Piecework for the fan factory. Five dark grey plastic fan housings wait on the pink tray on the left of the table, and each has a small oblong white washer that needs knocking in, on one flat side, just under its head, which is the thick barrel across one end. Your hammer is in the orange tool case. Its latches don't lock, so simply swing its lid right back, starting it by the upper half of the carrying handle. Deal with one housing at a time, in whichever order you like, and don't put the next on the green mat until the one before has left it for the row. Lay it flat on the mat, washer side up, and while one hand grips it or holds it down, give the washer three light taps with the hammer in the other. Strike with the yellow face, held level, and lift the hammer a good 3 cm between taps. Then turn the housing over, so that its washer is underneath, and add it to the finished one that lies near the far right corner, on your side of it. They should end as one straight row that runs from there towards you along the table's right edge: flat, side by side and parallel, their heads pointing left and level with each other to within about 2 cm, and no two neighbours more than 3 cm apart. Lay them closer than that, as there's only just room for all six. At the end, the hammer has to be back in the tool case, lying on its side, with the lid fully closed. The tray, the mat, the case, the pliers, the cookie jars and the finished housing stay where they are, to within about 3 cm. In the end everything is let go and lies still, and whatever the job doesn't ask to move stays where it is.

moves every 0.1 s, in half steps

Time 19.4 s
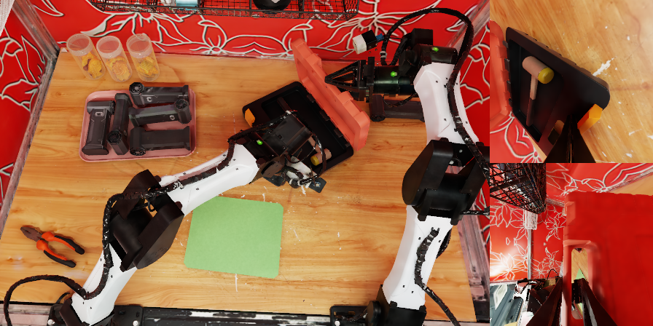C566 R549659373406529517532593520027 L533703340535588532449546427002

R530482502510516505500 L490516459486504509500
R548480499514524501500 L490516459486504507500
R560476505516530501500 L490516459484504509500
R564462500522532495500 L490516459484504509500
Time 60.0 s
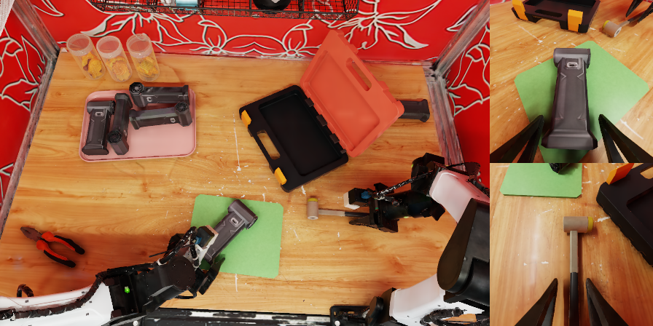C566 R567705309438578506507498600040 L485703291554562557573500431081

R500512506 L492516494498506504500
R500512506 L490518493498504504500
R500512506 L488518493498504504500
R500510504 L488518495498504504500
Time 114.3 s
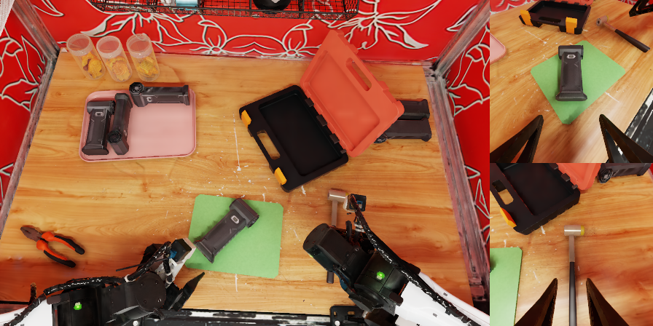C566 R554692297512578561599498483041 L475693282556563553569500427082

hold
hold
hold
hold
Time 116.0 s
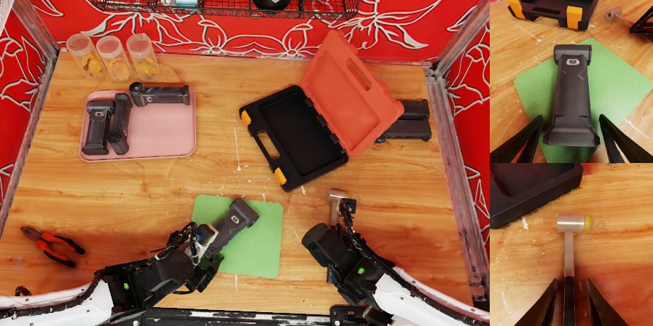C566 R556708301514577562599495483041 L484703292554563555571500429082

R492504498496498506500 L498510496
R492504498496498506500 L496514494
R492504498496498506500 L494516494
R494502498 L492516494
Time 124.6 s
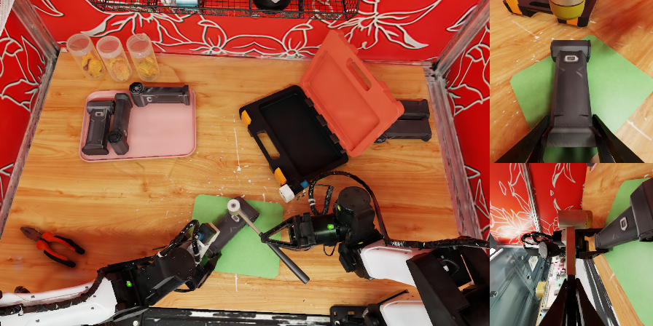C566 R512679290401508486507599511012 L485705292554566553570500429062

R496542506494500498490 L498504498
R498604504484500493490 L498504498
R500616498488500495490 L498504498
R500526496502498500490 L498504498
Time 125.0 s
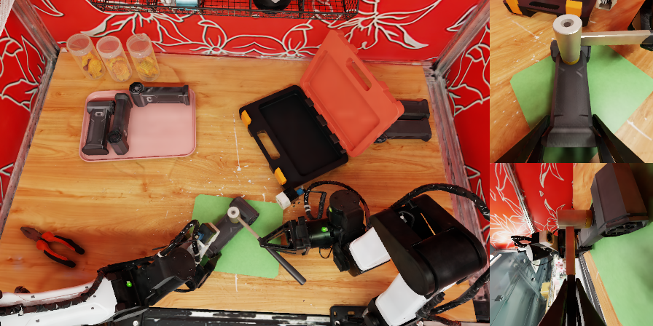C566 R512692290402510484510599503012 L485705292554566553570500429062

R500460498500500500490 L498504498
R500448498492504496490 L498504498
R500458498492502496490 L498504498
R500480502483506491490 L498504498
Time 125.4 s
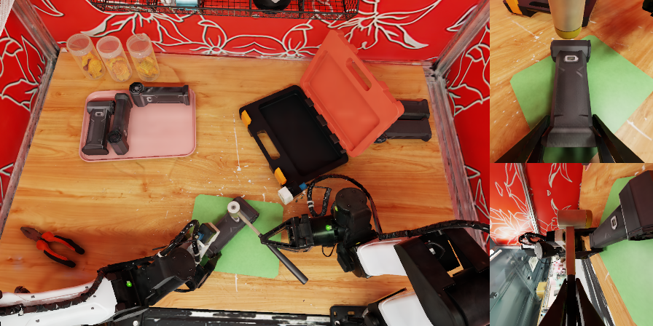C566 R512684290401510486509599506012 L485705292554566553570500429062

R500482506479510485490 L498504498
R503468512487518483490 L498504498
R505464518493524476490 L498504498
R511480519492532468490 L498504498
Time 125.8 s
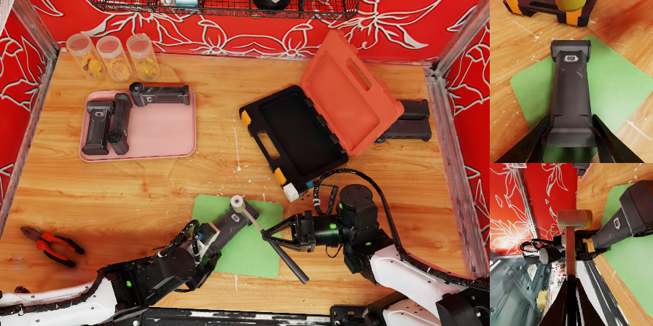C566 R513678291401515493515599502012 L485705292554566553570500429062

R517494521492536460490 L498504498
R529512522491542450490 L498504498
R537520524495546442490 L498504498
R555530525500548432490 L498504498
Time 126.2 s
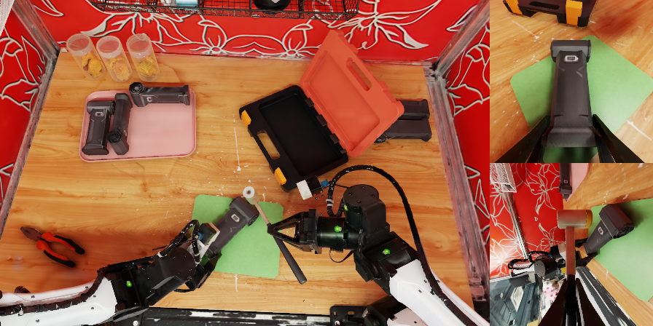C566 R516676293408537514537593496012 L485705292554566553570500429062

R569536524506548424490 L498504498
R586548525511548415490 L498504498
R598554525517546409490 L498504498
R610558526523540407490 L498504498
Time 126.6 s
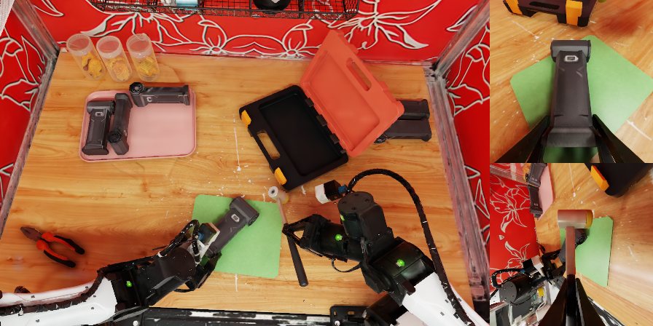C566 R526682294433567532568572490012 L485705292554566553570500429062

R620554529527536404490 L498504498
R622548535533532404490 L498504498
R622540537537526404490 L498504498
R617534542537522408490 L498504498
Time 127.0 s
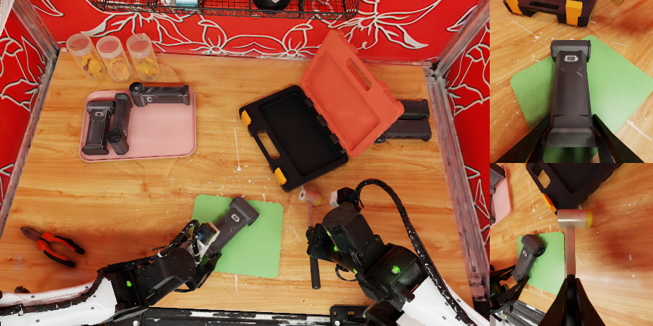C566 R540691296472584546592538488012 L485705292554566553570500429062

R615538542535520408490 L498504498
R600538532530516420490 L498504498
R584532525524510433490 L498504498
R556506527522508457490 L498504498
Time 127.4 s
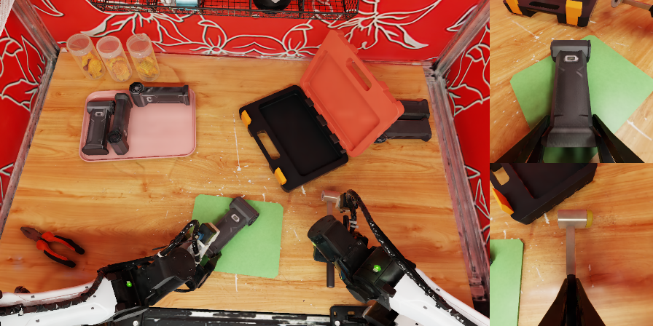C566 R551700297503585553599504488012 L485705292554566553570500429062

R536490526521508473490 L498504498
R521484523517506485490 L498504498
R519486519515506487490 L498504498
R519490515511506487490 L498504498
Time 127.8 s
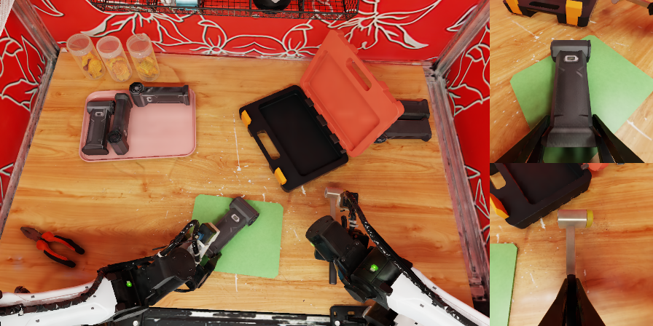C566 R553699299507582557599500487012 L485705292554566553570500429062

R519490513511506489490 L498504498
R517492509509506489490 L498504498
R514494507506504492490 L498504498
R510496505504504494490 L498504498
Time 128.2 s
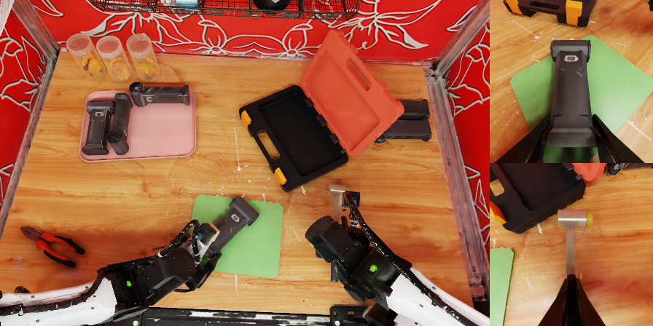C566 R554698300510580560599497486012 L485705292554566553570500429062

R506498502 L498504498
L498504498
L498504498
L498504498
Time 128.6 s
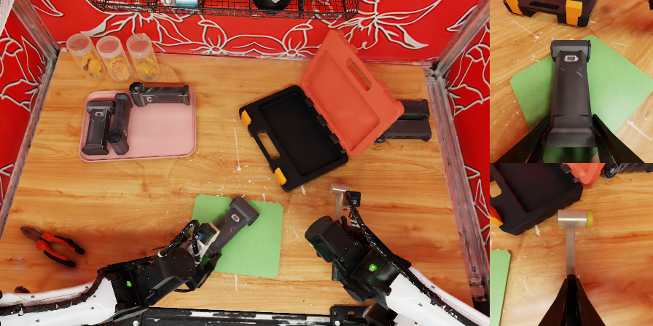C566 R555698300513579560599495485012 L485705292554566553570500429062

L498504498
R496508500500500502490 L494502496498502502490
R496516502 L492498494498502504490
R496534502500500504490 L492478494496502506490
R496546502 L494458494494500504490
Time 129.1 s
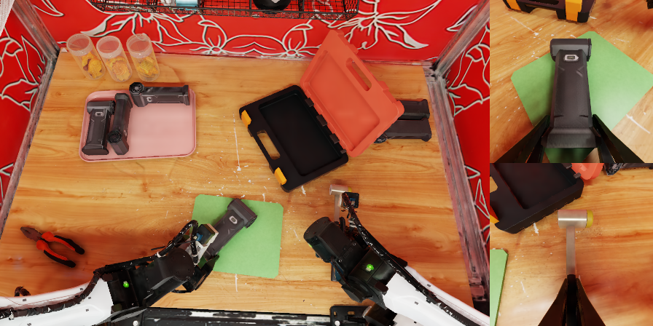C566 R555701300513579560599495485012 L483705291552569551570501428062

R496548502 L508430498486496497490
R492540504 L524406503477492489490
R490522507504500506490 L549392509461484476490
R490512507504500506490 L571384512448476465490
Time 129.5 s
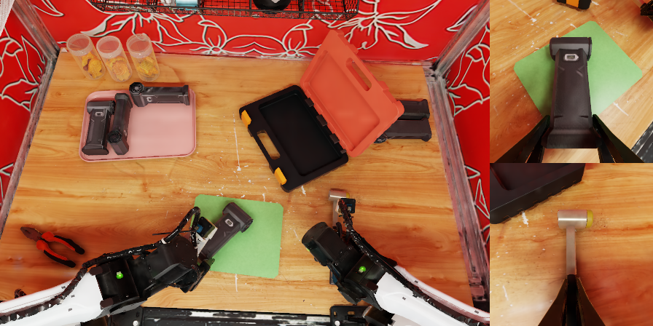C566 R555708300514579559599494485012 L482699289546580538572491432062

R492504504502500506524 L585384517437468455490
R498504502500500504524 L591390519431464452490
R502496498498500500519 L587394521429460452490
R503492490494498498500 L587394523429458454490
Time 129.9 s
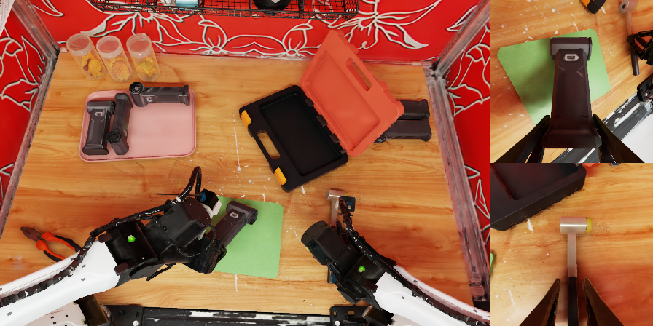C566 R555707301513577562599496484034 L488691291547587514583462458062

R495468488496490496511 L588394529431458454490
R489446491500484494511 L586394533431458454490
R467430492510466491516 L580396538431456456490
R455430488515450483511 L576396542432458458490
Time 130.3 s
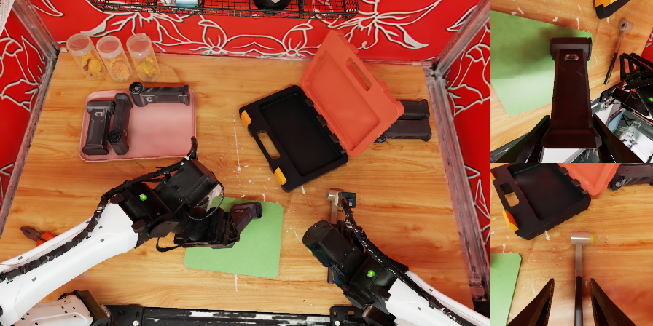C566 R551696302506572569600498493052 L493684294555583492584445499062

R441440485523434477516 L573398546432458460490
R431444490528424472511 L567400550430460460490
R421444492534418472514 L561402557430460460490
R415446493538414472509 L556402563432460460490
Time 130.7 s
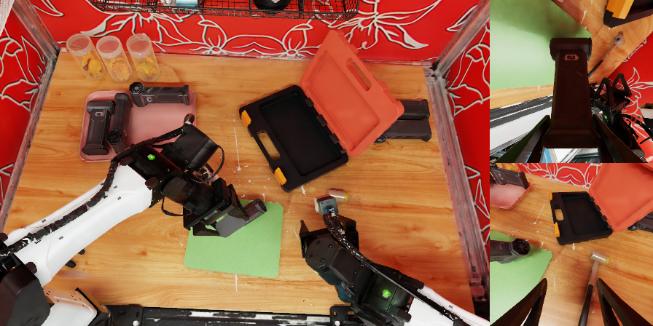C566 R540684301486558580596487526071 L498678300565571474574448542062

R411452491542412472505 L550406563440466461490
R403452487542408472500 L546410562446470463490
R399450486541408476500 L539420552464478468490
R399450484539408478500 L535430544478484471490
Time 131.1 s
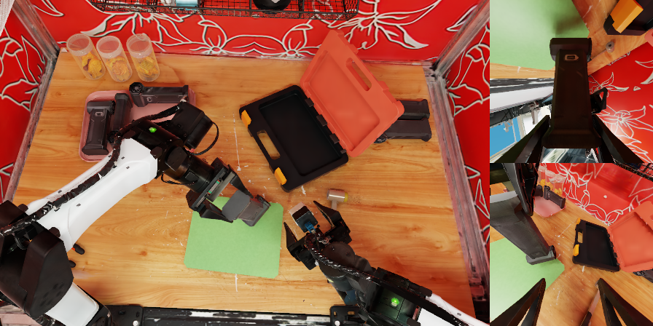C566 R529676300461544581577468554073 L500674306575557466561461569062

R415460483533422482500 L530438532495492474490
R429472482525434487500 L528444528505496476490
R445486481516452491500 L526450529511498477490
R459496482508466496500 L526452531515500477490
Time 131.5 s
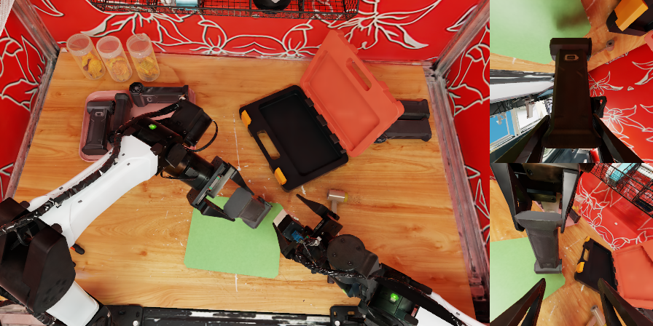C566 R523672300447538576561454565073 L500673306576554464559465573062

R469498482502474500500 L524454531515500479490
R475500483500480502500 L524454531517500479490
R479500485498482502500 L522460527515500481490
R481502487498484504500 L517474519513500485490
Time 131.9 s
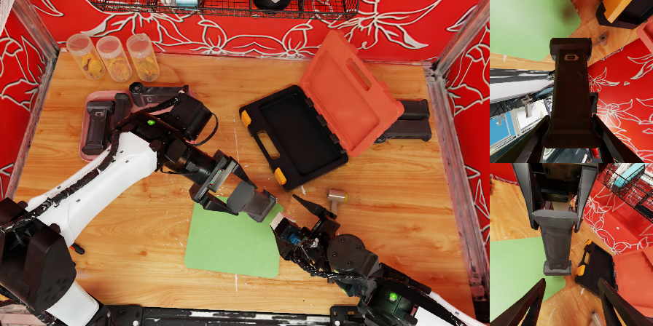C566 R521671300444537574557453567073 L502669308579551466557460572062

R483502487496486502500 L511484513509500489490
R487504489496490502500 L507490510508500494490
R492506492498494500500 L502494506506500496490
R496504496 L500496502
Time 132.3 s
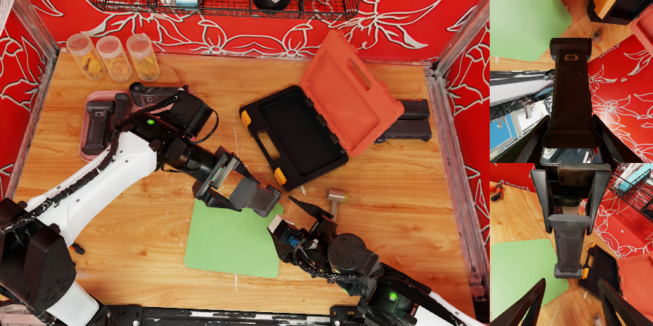C566 R520671299440537571555454570073 L504668309581549467555456571062

R500504498
R502504500
R502504500
R502504500
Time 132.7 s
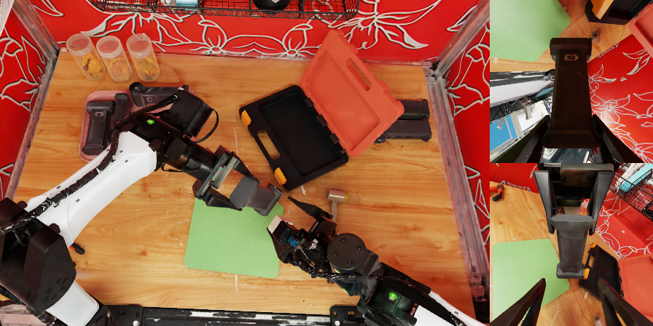C566 R519671298439537570554454571073 L504667310581548468555455571062

hold
hold
hold
hold
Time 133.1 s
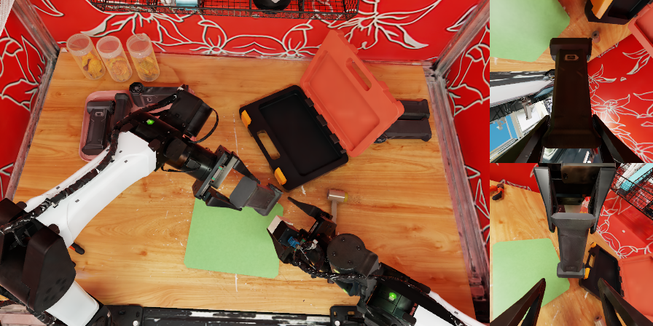C566 R520672298440537570554454571073 L504667310581548468555455571062

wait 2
L500504498
L500504500
R494498504502498504500 L500504500
R488496509502498508500 L500504500
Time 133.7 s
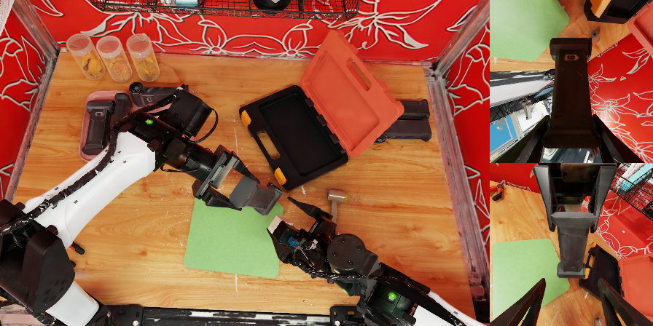C566 R519672298439536571554454570073 L504667310582548468555455571062

R477500521505496514500 L500504498
R470504534507494518500 L500504500
R460510542507494518500 L500504500
R454504545509494518500
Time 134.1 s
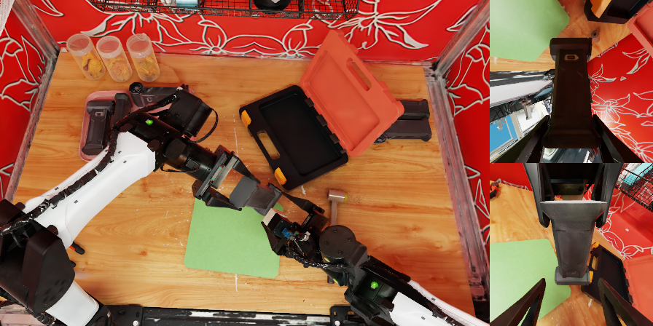C566 R516678304439536570555456571073 L504667310581548468555455571062

R450492543511494517500
R454486541511496515500
R464476532511496513500
R471474526509498512500
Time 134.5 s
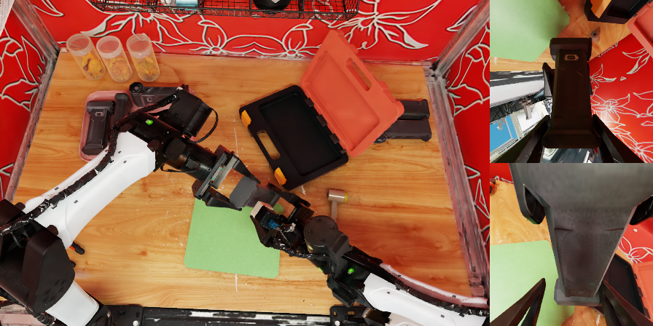C566 R511683308437536569555457572073 L504667310581548468555455571062

R479466521509498510500
R483464517509498510500
R487470513506498508500
R488476509504498506500
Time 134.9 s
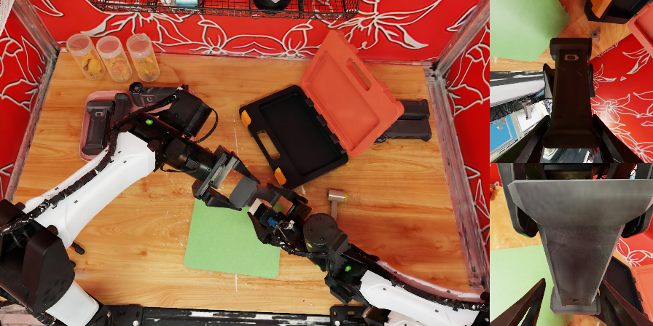C566 R510681309436532570556457571073 L504667310581548468555455571062

R490480509
R490482509
R492486508
R494492504
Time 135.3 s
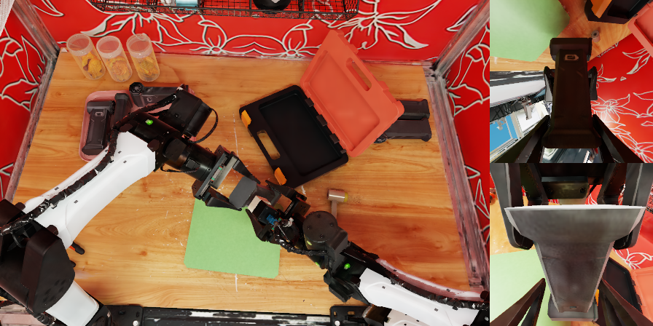C566 R509679310435531570556457571073 L504667310581548468555455571062

hold
hold
hold
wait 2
R500500500500500500460
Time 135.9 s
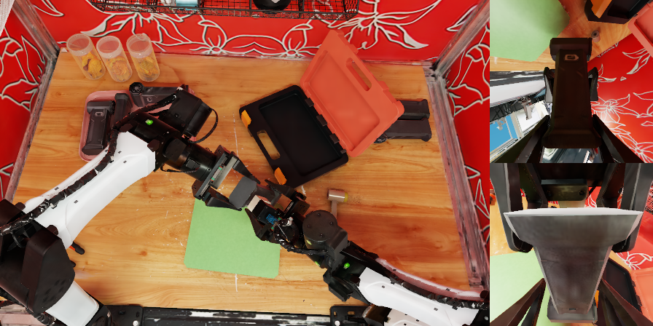C566 R509679311435530570556457571073 L504667310581548468555455571062

R500500500500500500460
R500500500500500500460
R500502498500500500460
R500500498500500500460
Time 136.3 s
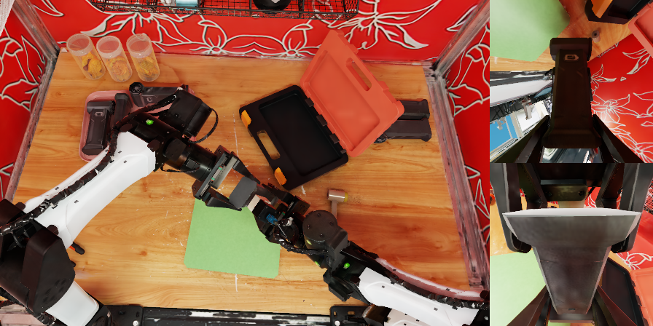C566 R509679311435530570556457571049 L504667310581548468555455571062

R500502498500500500460
hold
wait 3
L500500498500500502523
L500500498500500502523
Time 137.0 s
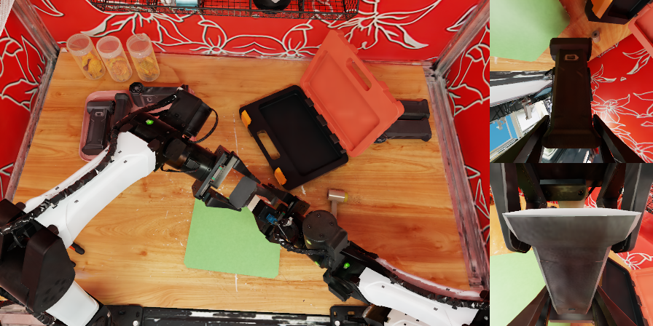C566 R509679311435531570556457571049 L504667310581548468555455571073

L488496501500500502520
L480492501
L451482515504502504494
R502498500 L427470528510504505494
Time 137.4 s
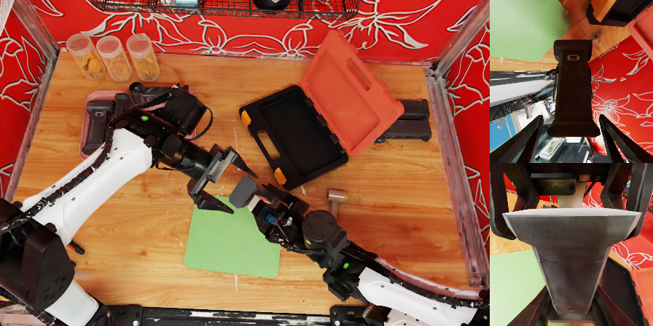C566 R509679311435531570556457571049 L500666312581549469555455571080

R510500503494508502490 L399474552529506514488
R519500509490514507490 L379488559541510524491
R539500518477530513490 L363514566554514537486
R558498527467546522490 L356534574563516547491
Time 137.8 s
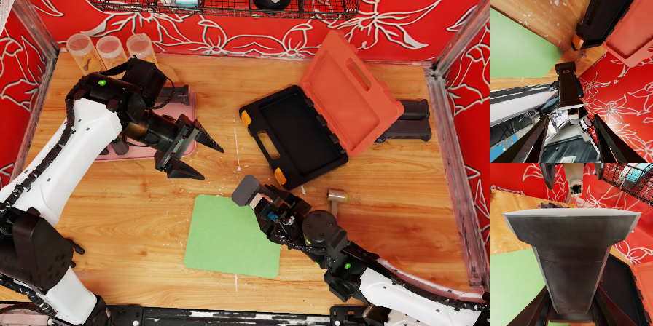C566 R511680311439534572561462570049 L483661326578560482558444559063

R578496534458562530490 L352550578565522554487
R590494541452574535490 L350556585565524560491
R594492541450580537490 L351560589562528565489
R598492539448582539490 L349564593558528569493
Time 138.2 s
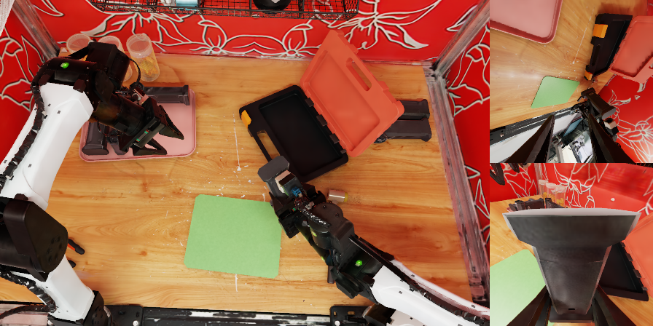C566 R523679317458543580585486551049 L462667340559580499575445537048

R602500528448582539490 L349566595552530571495
R605506522446582539490 L349570599548530573500
R607510514446582539490 L350572603542530576500
R607512508446582537490 L352572604536530576500
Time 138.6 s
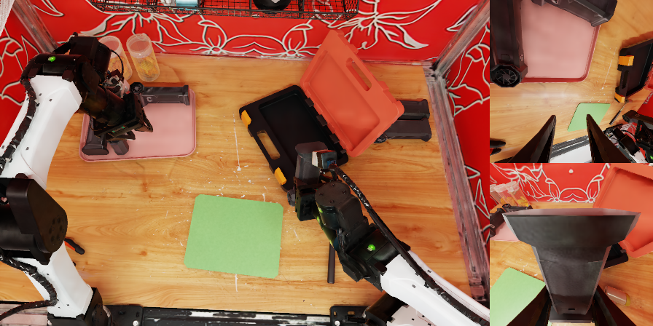C566 R537678323481557580598512515049 L442677354533594511592466517046

R606514500446582537490 L363566598530526570500
R604520494444580537490 L373558589524524567500
R603526486442578537490 L402540568519518553500
R599528480442576537490 L425522552514514541500
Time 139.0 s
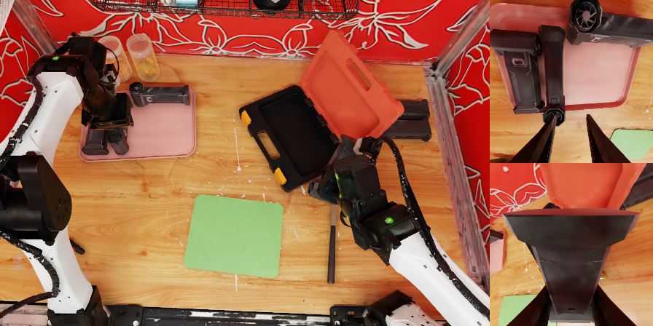C566 R554679326500574568591528470049 L428688364510598516599489504046

R595530473442574539490 L452504535512508527500
R590530469442572539490 L467494524509504520500
R590532463442572539490 L475492515507500514500
R586532459442572539490 L479492513507500512500
